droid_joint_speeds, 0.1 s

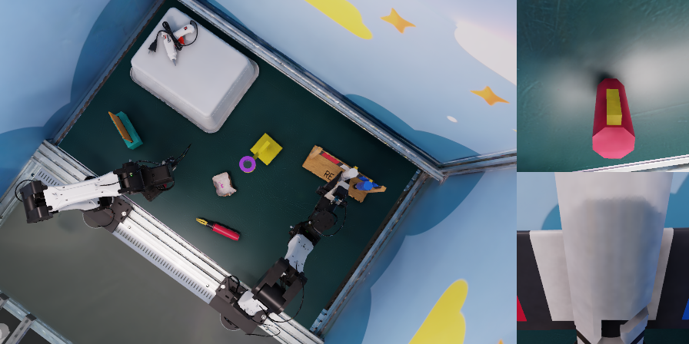R joints -4 116 54 56 -8 -1, 539 -324 152, 99 6 -10, 6 -100 -1, 26. L joints -39 76 56 -70 1 -26, 153 176 110, -2 1 -100, -23 -97 0, 56. Camera 313 -144 1471, 6 4 -100, 58 -81 0

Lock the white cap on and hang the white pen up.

[0.00, 0.19, -0.03, 0.25, -0.02, -0.01, 1.00, 0.00, 0.00, 0.00, 0.00, 0.00, 0.00, 0.38]
